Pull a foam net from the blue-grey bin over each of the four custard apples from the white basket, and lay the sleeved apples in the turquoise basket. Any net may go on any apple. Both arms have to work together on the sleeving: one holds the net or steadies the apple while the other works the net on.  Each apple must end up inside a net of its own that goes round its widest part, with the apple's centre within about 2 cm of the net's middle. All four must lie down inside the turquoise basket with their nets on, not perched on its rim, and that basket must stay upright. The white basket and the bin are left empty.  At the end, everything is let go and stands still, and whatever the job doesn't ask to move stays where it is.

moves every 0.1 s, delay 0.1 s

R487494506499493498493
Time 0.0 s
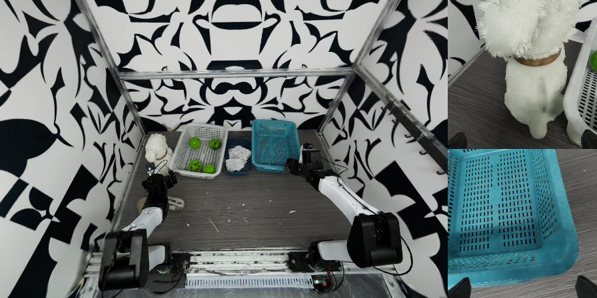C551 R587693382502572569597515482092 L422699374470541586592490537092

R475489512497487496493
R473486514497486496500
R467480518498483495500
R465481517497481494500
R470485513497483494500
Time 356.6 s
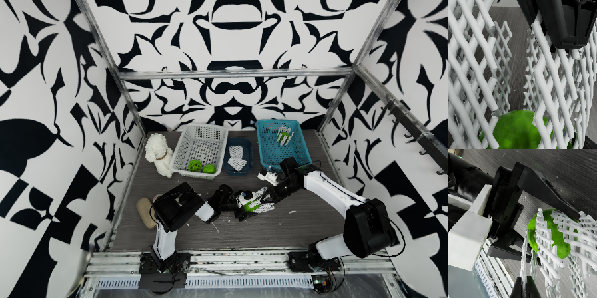C551 R541697338431571486557566550003 L538717341592536513514499401076

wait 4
R501501501500500499505
hold
hold
hold
L500500500500500499516
L500500500500500499516
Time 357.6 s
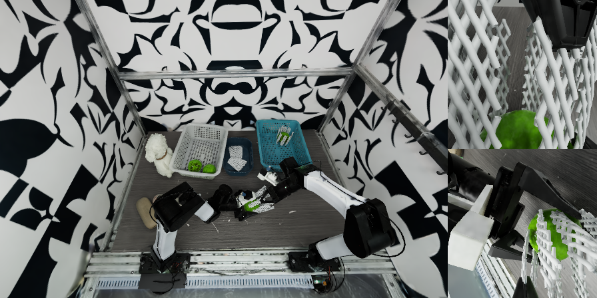C551 R541697338431571486557566550002 L538717341592536513514499401082

L500501500500500500509
hold
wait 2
L492499499
L484496497
R497501500501499496500 L472492494
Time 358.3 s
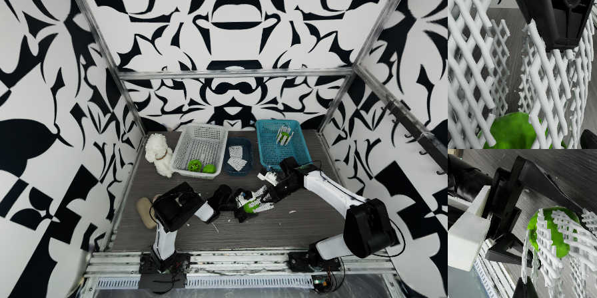C551 R541697338431571486557565550002 L536717340592536513514499401090

R495501499502499492500 L464486496
R494502499502500489500 L458486495500500503500
R495503499501502487500 L457488492498501507500
R498504500501503488500 L462494490497501508500
R498505500501504486500 L461499489495501512500
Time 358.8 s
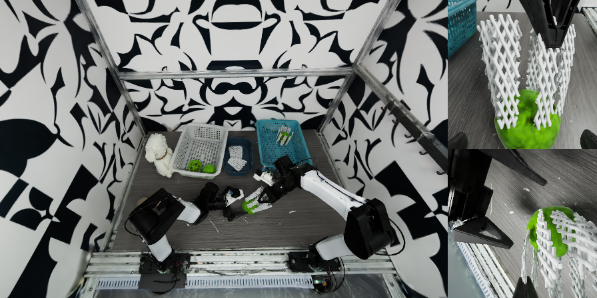C551 R537696337439578487561557555002 L520706341591536518519503402090

R497506499501504484500 L457506487492500516500
R496506499501504481500 L453507487490499518500
R496508500501505480500 L452506486489499519500
R497510500501506480500 L452507485488499520500
R498511500501506480500 L453503486489500520500
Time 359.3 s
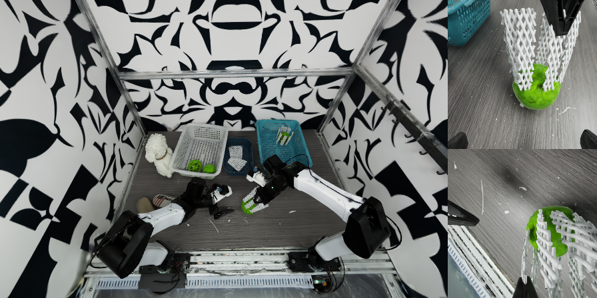C551 R532695336454588490569543558002 L503703341583552522525502403090

R499513500502506479500 L452501485489500520500
R499515500502506478500 L451500484489499520500
R500517500502506478500 L450500482488499521500
R501519500501506478500 L449500482488498521500
R502520500501507478500 L449498482489498521500
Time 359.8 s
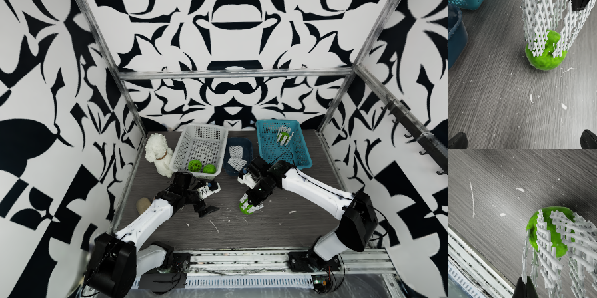C551 R526696335468594494575529560002 L488699341571567523529502404090

R502521500502507478500 L449497481489498520500
R508523500501506482500 L451496480489499519500
R513524501500506485500 L456496480490499517500
R517523501500506488500 L463497480490500515500
R517524501499505489500 L469498481491501513500
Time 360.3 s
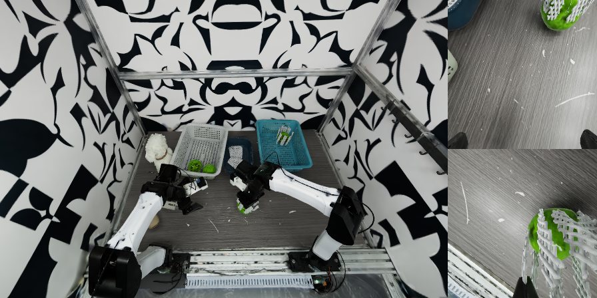C551 R521697335477597497578520559002 L469696340553582522535503406090

R517525501499505489500 L474497483492501511500
R517525502499505489500 L482499485493501508500
R517529501499504489500 L490501487493501505500
R517532501499504489500 L495502488494501503500
R517535500498504489500 L496500490495501502500
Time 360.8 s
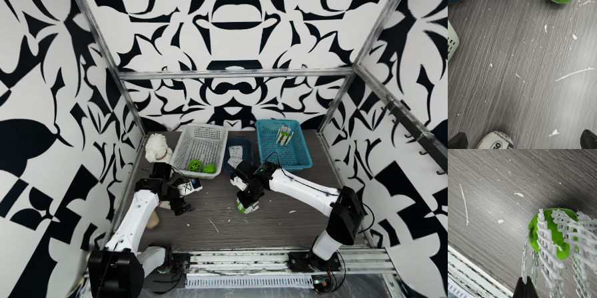C551 R522699335478598498579519559002 L464696338547586520535503406090

R516535499498504489500 L497500491495501501500
R513528499498504492500 L497499492495501501500
R509523499499503494500 L498499493496500501500
R507519499499503495500 L499500495497500501500
R507517498498503496500 L499500496
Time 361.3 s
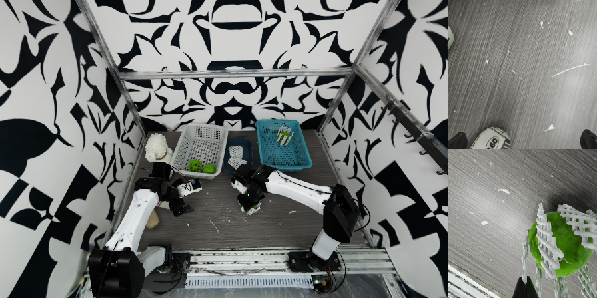C551 R524705335484599497580515558002 L464695337546587517534501406090

R507515498498503496500 L500500498
R507513497498503496500
R506512497498502496500
R506512497498502496500
R506511497498502497500
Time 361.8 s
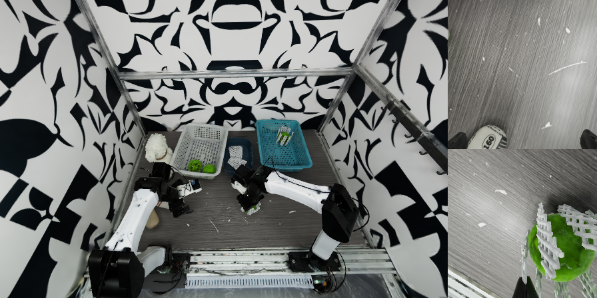C551 R524708335485599497581514557002 L463696336546587516534499406090

R505507498499502498500
R503503499
hold
hold
hold
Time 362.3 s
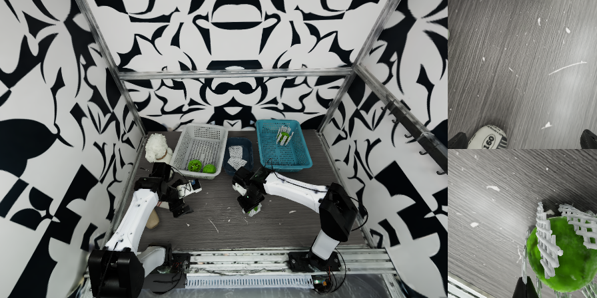C551 R525709335486599496582513555002 L463696336546587516534499406090

R502483504
R503468507
R508453520503502500500
R511444533505503502500
R519445544507504501500
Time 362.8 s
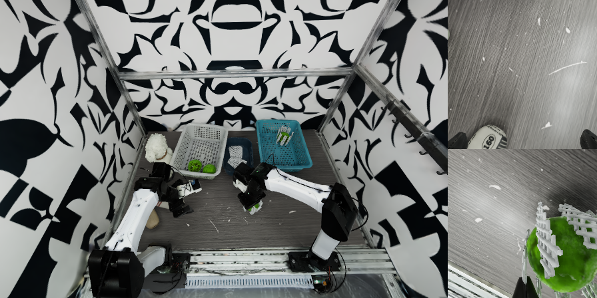C551 R526697342485599500584513552002 L463696336546587516534499406090

R525450548506504500500
R526453549507503500500
R526455549508502500500
R525455549510502501500
R525455551512502502500
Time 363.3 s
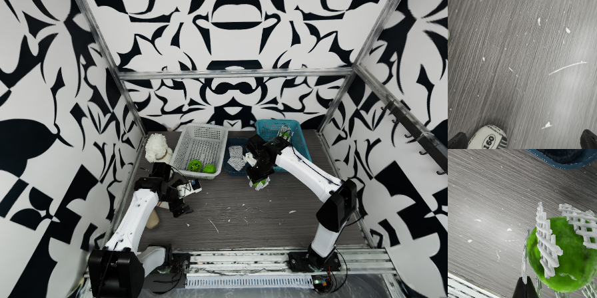C551 R536679363483598511589510545002 L463696336546587516534499406090

R523465548511501502500
R521474544510501502500
R519481541509500501500
R512486529507499501500
R511487532509499501500
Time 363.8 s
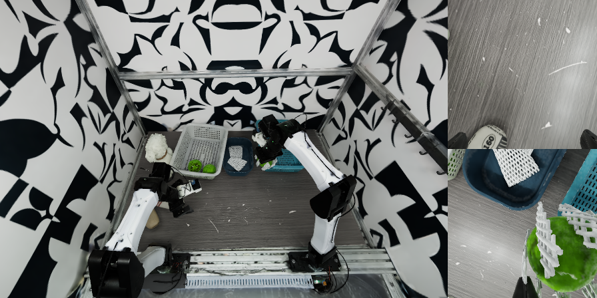C551 R543673378483596520591508540002 L463696336546587516534499406090

R512488535511500502500
R515488545513501503500
R512488539513501503500
R510487542515501503500
R509485545517500504500
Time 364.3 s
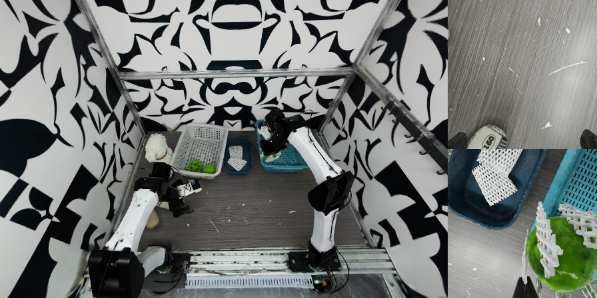C551 R549673389483594529593506537002 L463696336546587516534499406090

R512485552518501504500
R510487544515501504500
R510485545515501503500
R509482547516501503500
R512480554518501503500
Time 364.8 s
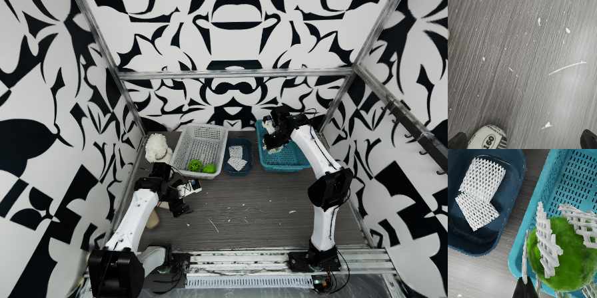C551 R553674401482591538594504534002 L463696336546587516534499406090

R511482544516501503500
R512485543514501502500
R511485545513501502500
R513485553514502502500
R512487541512501501500
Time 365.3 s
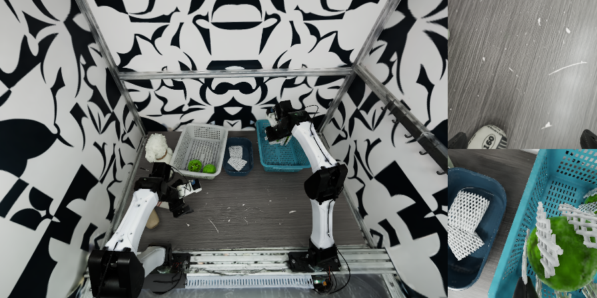C551 R559675418483586548596502529002 L463695336546587516534499406090

R511500531510502501500
R508510525510502501500
R507517529511503502500
R507514525511504502500
R505504525514505502500
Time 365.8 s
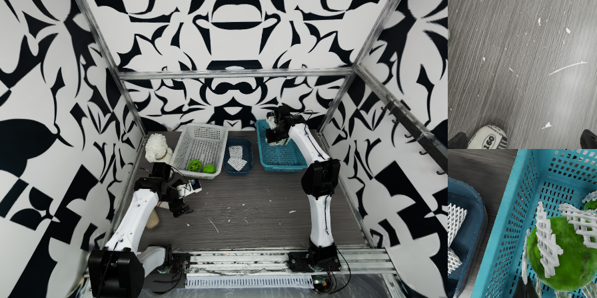C551 R562691423486588545596502527002 L463695336546587516534500406090

R502500521513504502500
R501498518510504502500
R500491518508504502500
R499491517506503501500
R499495515504503501500
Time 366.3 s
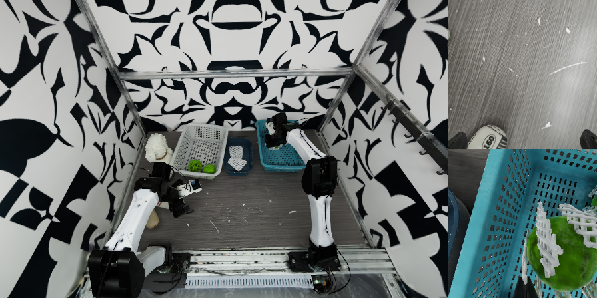C551 R563700425488588546598502522002 L463695336546587516534500406090

R500500513502502500500
R501501511501502500500
R500499510501502500500
R500497510501502500500
R500496509501501500500
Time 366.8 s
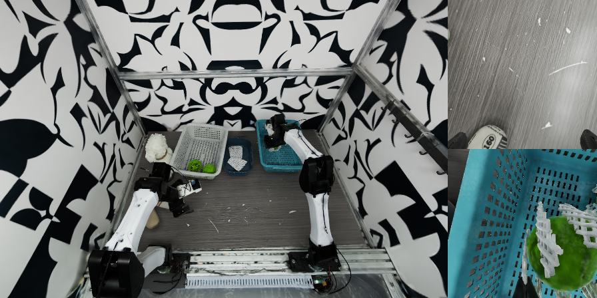C551 R564705426490590542598502519002 L463695336546587516534500406090

R500496509501501500500
R500497508500501500500
R500496508
R500493508
R500492507503500500500
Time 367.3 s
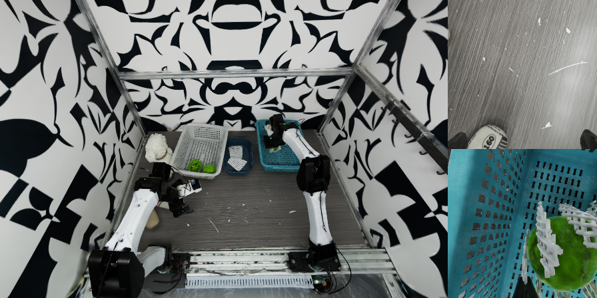C551 R564707426491591539598502518002 L463695336546587516534500406090

R500492507503500500500
R499492507503500500500
R500492508503500500500
R500492508503500500500
R499492507504500500500
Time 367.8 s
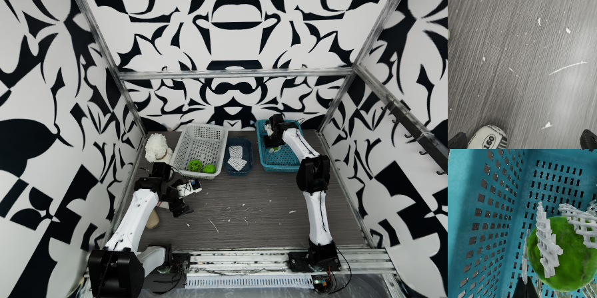C551 R564707427491591540598501518002 L463695336546587516534500406090

R499493504
R500495503
R499495503
R499496502
R499496501
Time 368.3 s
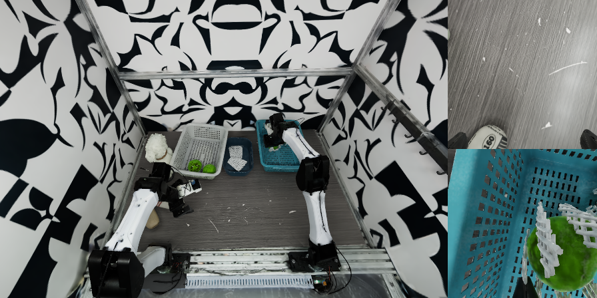C551 R564706428491591542598501518002 L463695336546587516534500406091

R499497500
R500497499
R500497499
R500496499
R500494499
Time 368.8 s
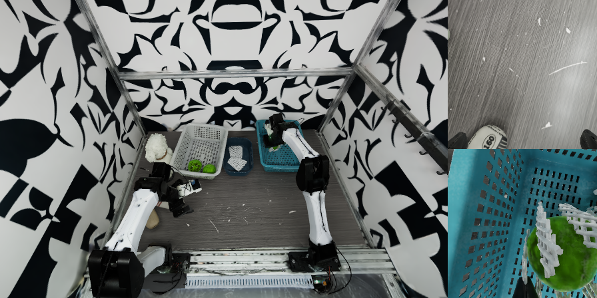C551 R564707428492591541598501518002 L463695336546587516534500406091

R500494500
R500494500
R500493500
R500494500
R500496500
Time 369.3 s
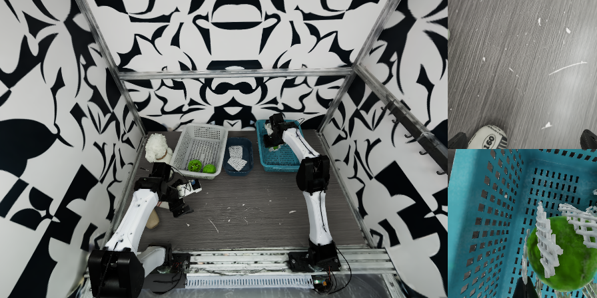C551 R564705428491590542598501518002 L463695336546587516534500406091

R500500500500500500534
R500502500499500500534
R500502500499500500521
R500502500
R500502500
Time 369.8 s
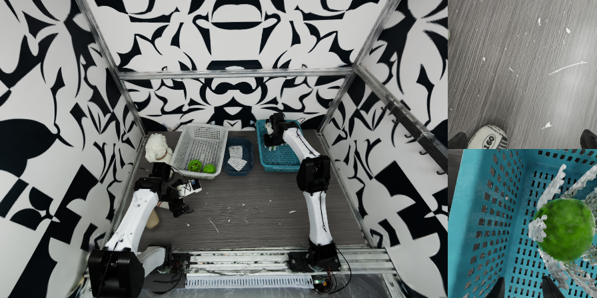C551 R564705428491590542598501518035 L463695336546587516534500406091

R500502500
R500502500
R500503500
R500493496
R501482492
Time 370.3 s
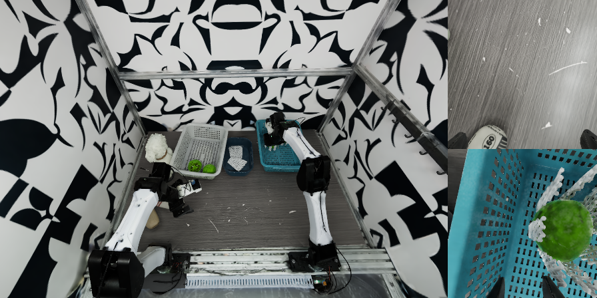C551 R564704428491590543598501518035 L463695336546587516534500406091

R502471489
R502465486
R502472488
R502480490
R501488493
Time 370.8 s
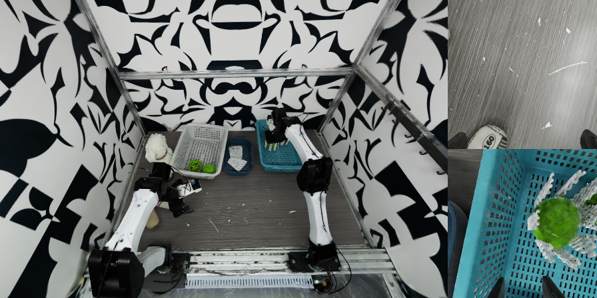C551 R564696425491590542598501518035 L463695336546587516534500406091

R501492495
R500492497
R500491498
R500492499
R500494499
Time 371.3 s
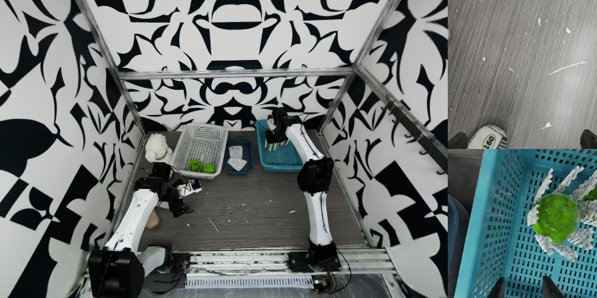C551 R564694424491591541598501518035 L463695336546587516534500406091

R500497500
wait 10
R500502500
R500503500
R500503500
R486498497501502502540
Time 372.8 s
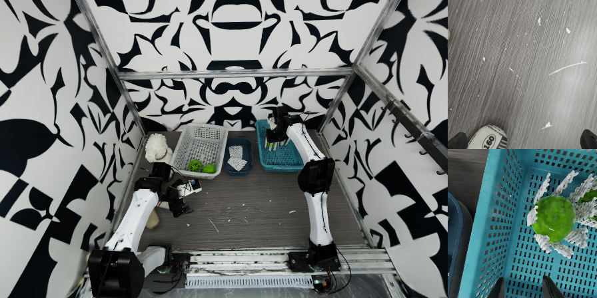C551 R564693424491590542598501518044 L463695336546587516534500406091

R472492494503503504540
R464489492504504505537
R457485490504505505516
R458480492505506506509
R464481494505507505500
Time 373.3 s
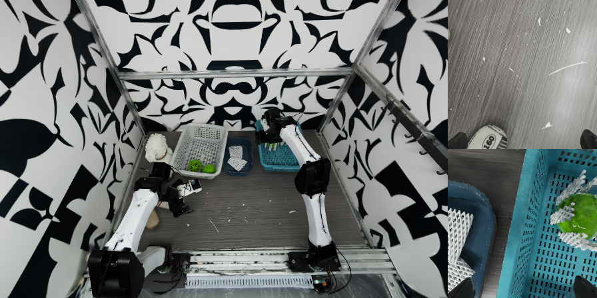C551 R549692420488590543598506516089 L463695336546587516534500406091

R464481495505508506500
R462481495505509506500
R464485495504509505500
R462493493503509505500
R462506493500509504500
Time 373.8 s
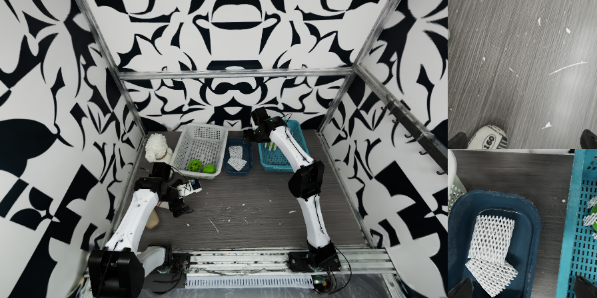C551 R533683417484585550599512511089 L463695336546587516534500406091

R465516493498509503500
R468528496498509504500
R474538496498510504500
R479542499498510503500
R487525502501508503500
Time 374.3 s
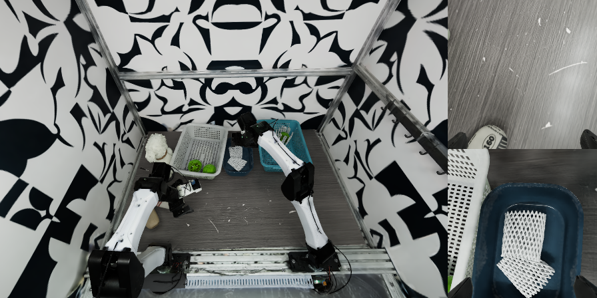C551 R521694413484587547599516503089 L463695336546587516534500406091

R491512508504507504500
R496517507503506503500
R500519505502505502500
R500515504502504501500
R499507505504504502500
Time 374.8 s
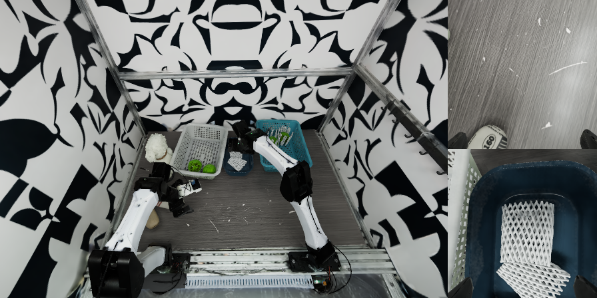C551 R520702413485587547598518499089 L463695336546587516534500406091

R499502506504504502500
R499503504503503502500
R499502503503503501500
R500505502503503501500
R501505501502503500500
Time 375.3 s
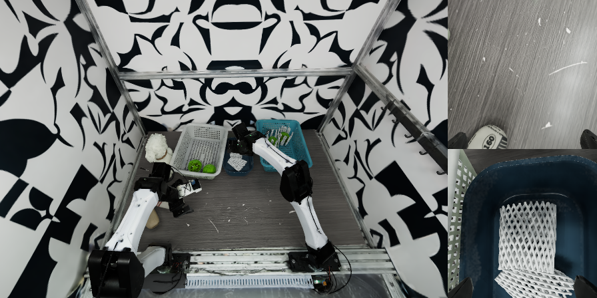C551 R520706414484586548598519497089 L463695336546587516534500406091

R500501501502502500500
R500495502503502501500
R500496502503502501500
R500496501503502500500
R501496500
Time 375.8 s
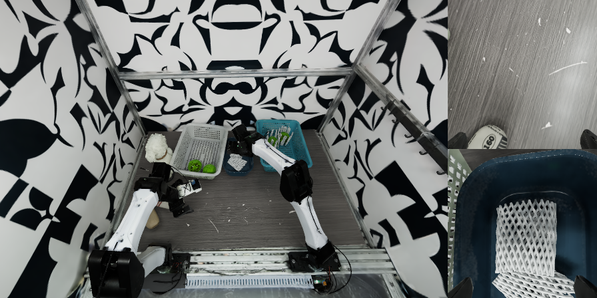C551 R520707414485586548598520496089 L463695336546587516534500406091

R500495500
R500494500
R499494501
R500498500
hold
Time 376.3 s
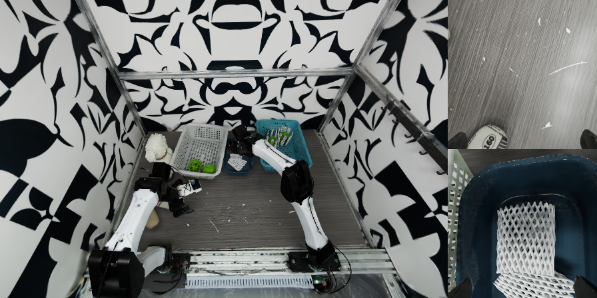C551 R520705415485585551598520495089 L463695336546587516534500406091

hold
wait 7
R499516504
R499528507499500498500
R498530507
R498536510
